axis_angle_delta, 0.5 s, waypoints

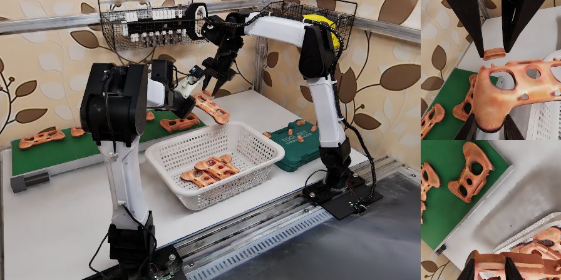R 398 -104 216, 26 31 -92, -73 -56 -40, 30. L 368 -13 204, 53 -72 -45, -84 -37 -40, 26. Camera -474 383 634, 74 -42 -52, -49 -87 -1

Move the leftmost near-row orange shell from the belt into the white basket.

right position: -0.5 1.2 -0.2; rotation: 0.92 0.30 0.26 2.5; gripper: 0.0
left position: 0.0 0.0 0.4; rotation: -0.47 -0.88 0.07 0.8; gripper: 0.0
